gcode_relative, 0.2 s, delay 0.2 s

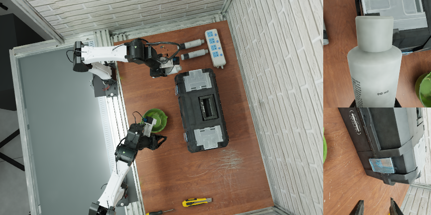R 254 -64 186, 81 7 -58, 58 -27 77, 33. L 308 257 218, 46 -19 -87, -11 -98 15, 34. Camera 260 -65 1332, 1 13 -99, 99 -12 -1

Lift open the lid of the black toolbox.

T1 G91 G1 X1.8 Y4.4 Z-2.6 A-0.9 B-1.4 C0.8 S32.9
T2 G91 G1 X13.8 Y17.4 Z-3.5 A0.4 B2.6 C1.7 S0.0
